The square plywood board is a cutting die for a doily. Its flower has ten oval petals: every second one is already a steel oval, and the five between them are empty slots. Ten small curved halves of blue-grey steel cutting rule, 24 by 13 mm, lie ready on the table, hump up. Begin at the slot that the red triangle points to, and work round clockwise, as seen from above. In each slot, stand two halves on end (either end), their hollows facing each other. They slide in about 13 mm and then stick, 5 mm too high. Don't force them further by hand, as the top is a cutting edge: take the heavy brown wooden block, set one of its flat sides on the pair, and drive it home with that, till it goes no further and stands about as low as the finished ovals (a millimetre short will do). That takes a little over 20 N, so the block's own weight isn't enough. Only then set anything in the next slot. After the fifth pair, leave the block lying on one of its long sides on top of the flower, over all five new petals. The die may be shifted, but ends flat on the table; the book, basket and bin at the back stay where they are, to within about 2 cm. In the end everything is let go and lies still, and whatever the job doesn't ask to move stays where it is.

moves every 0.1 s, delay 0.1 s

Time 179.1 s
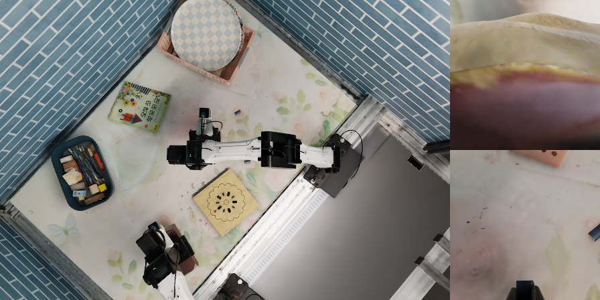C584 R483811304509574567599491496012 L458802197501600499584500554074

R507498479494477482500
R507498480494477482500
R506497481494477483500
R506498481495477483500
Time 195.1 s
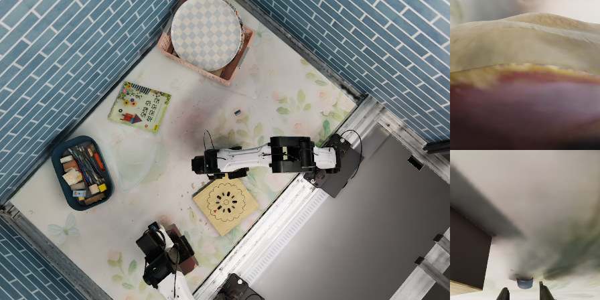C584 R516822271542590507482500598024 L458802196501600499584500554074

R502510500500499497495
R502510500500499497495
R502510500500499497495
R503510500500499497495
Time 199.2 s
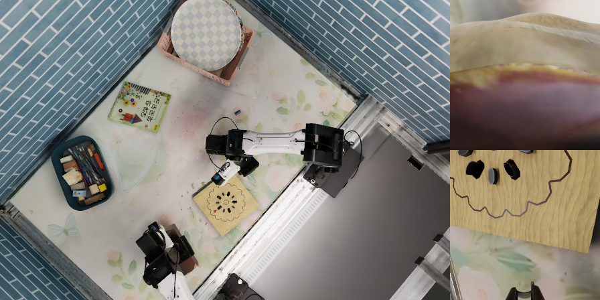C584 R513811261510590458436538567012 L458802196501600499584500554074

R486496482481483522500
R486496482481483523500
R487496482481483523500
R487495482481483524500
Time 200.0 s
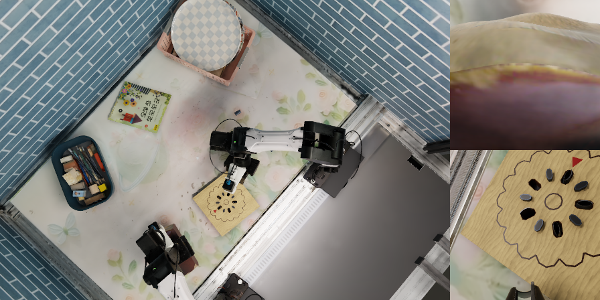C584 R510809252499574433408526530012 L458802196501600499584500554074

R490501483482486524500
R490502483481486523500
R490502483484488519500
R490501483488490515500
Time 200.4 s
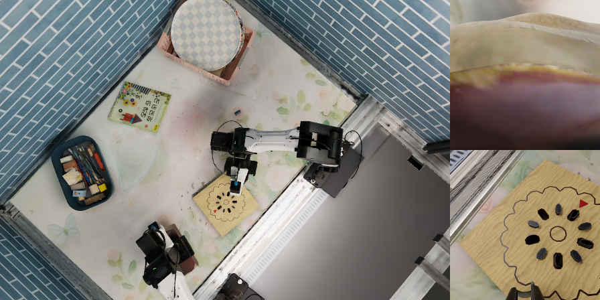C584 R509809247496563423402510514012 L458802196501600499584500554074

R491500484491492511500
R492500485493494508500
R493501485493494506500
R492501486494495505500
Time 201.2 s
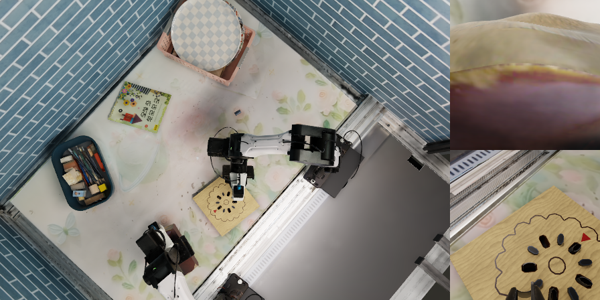C584 R508809241498557418400499502012 L458802196501600499584500554074

R493501495495499503500
R493501495496499502500
R494501495496499502500
R494501496496499502500
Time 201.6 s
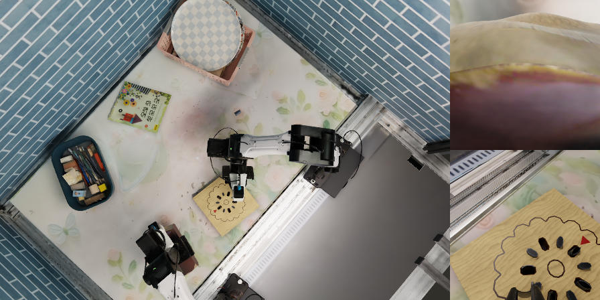C584 R507809241498556417400498501012 L458802196501600499584500554074

R495501496497499501500
R496500497
R498499498
hold
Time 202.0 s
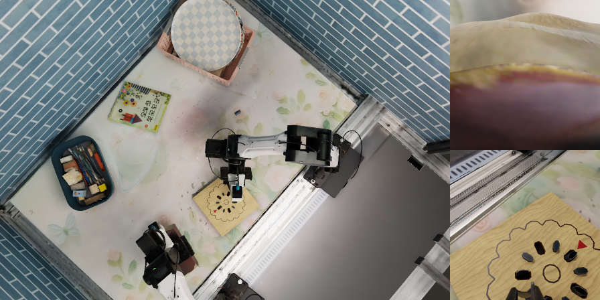C584 R506809240498554416400497500012 L458802196501600499584500554074

hold
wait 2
R500505498500499499500
R500509495500499497500
R499511493500498497500
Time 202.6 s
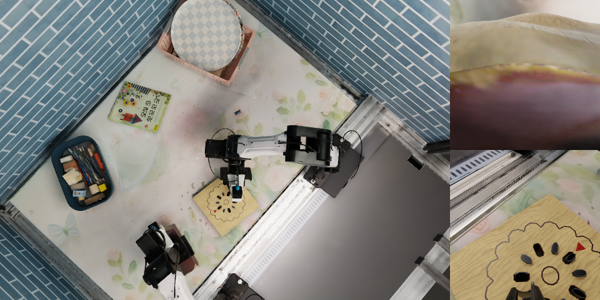C584 R506810240498554416400497500012 L458802196501600499584500554074

R499509494500498497500
R499506496
R499505498
R500504498500500498500
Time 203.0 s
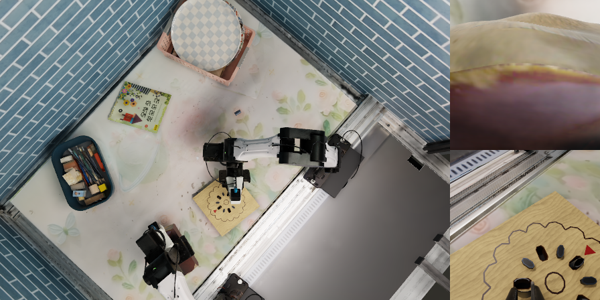C584 R506812238502554416400499498012 L458802196501600499584500554074

R500504496500499498500
R501503495
R501502495
R501501496500499499500
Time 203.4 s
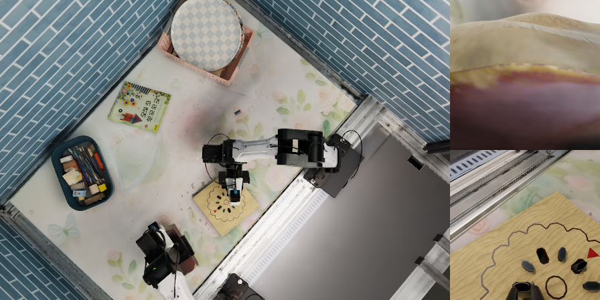C584 R506814237503554416400499496012 L458802196501600499584500554074

R500502497
R500502498
hold
hold
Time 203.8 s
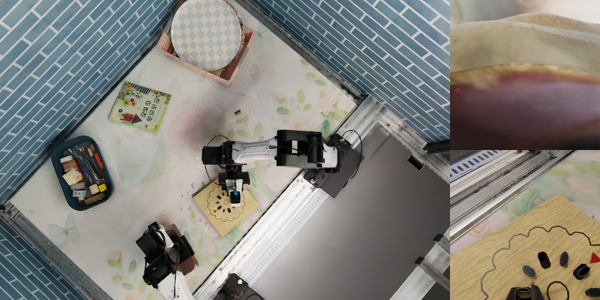C584 R506814236504554416400499495012 L458802196501600499584500554074

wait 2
R500501500
R500502500500500498500
R501503500
R501504500
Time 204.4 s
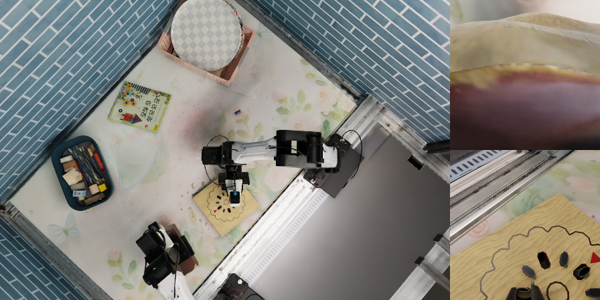C584 R506814236504553415400500495012 L458802196501600499584500554074

R502505501500500498500
R503507501
R503507501
R503507501
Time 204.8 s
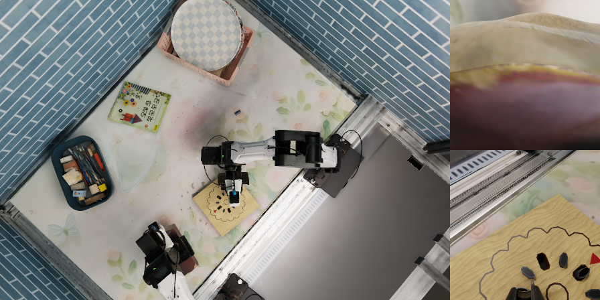C584 R506814235504552415400501496012 L458802196501600499584500554074

R503507501
R503507501
R503507501
R503507501
R503506501
R503506501
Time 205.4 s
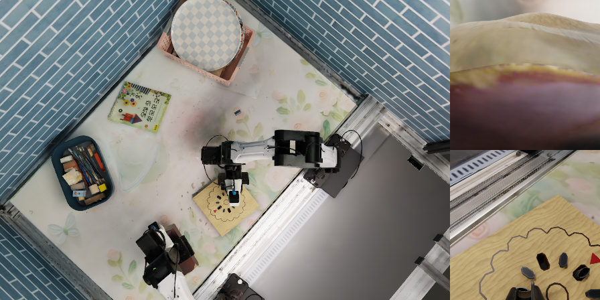C584 R505814235504551414400502496012 L458802196501600499584500554074

R503506501
R503506501
R503506501
R503506501
R503506501503499499500
R502502502
R501498503503500499500
R501498503
R502498503
R501498503
R501498503
R501498503
R501498503
R502498503
R502498503
R502499503
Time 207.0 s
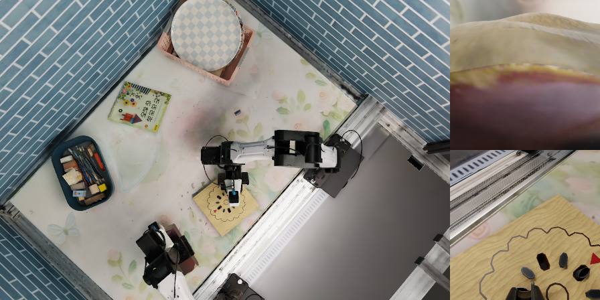C584 R505814235505552415400502496012 L458802196501600499584500554074

R501499502
R501498502
R501498501
R501498501
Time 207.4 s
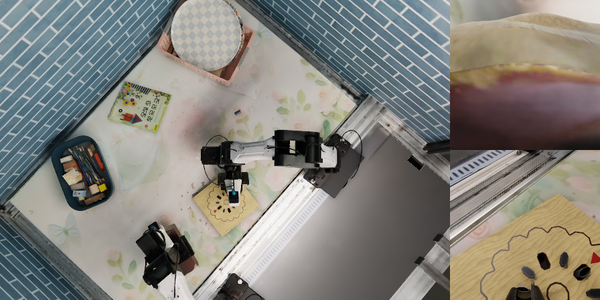C584 R506814235505553415400503496012 L458802196501600499584500554074

hold
R500498500
R500498499
R500498499
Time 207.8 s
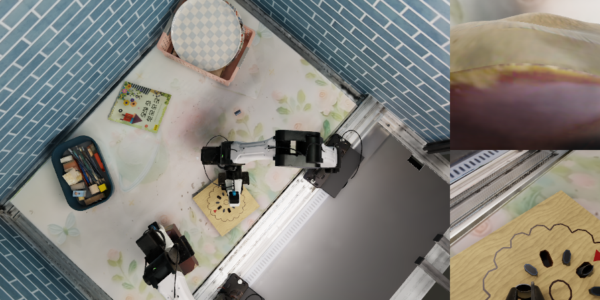C584 R506814236506554416400503495012 L458802196501600499584500554074

R500498499
hold
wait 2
R499499499
R499499499
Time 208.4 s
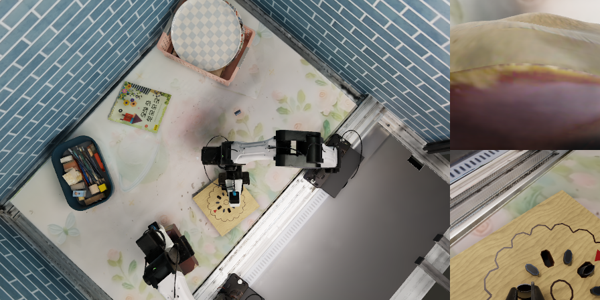C584 R506814236506554416400503495012 L458802196501600499584500554074

R499499499
R499499499
R499499499
R499499499
R499499499
R499499499
R499499499
R499499499
hold
R499499499
R499499499
R499499499
hold
hold
hold
hold
hold
hold
hold
R499500499
R499500498500499501500
R499500499
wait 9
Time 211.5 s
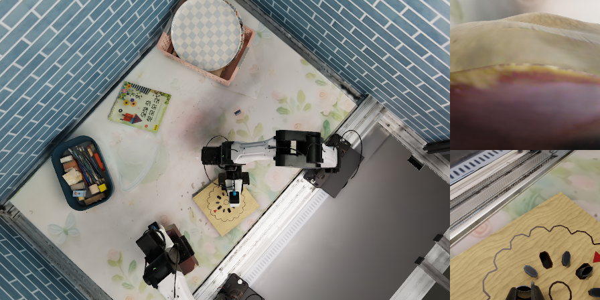C584 R506814236505554416400502495012 L458802196501600499584500554074

hold
R500502500
R501503500
R501504500500500498500
R502505500
R502507500500500497500
R503508500500500496500
R503508500500500497500
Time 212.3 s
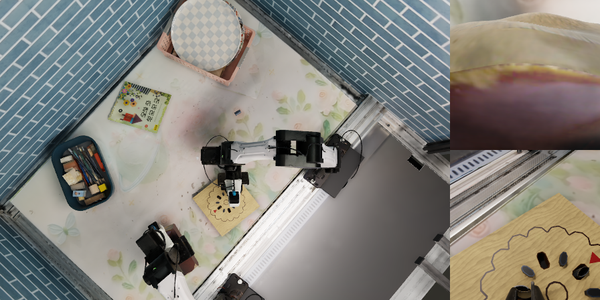C584 R506814236505554416400502495012 L458802196501600499584500554074

R503506500500500497500
R503507500
R503507500
R503506500
R503506500
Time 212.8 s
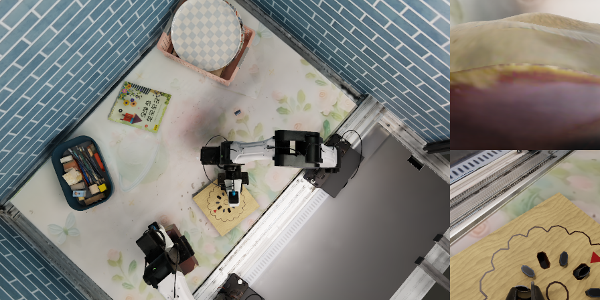C584 R505814236505553415400502495012 L458802196501600499584500554074

R503506500
R503506500
R503506500
R503506500
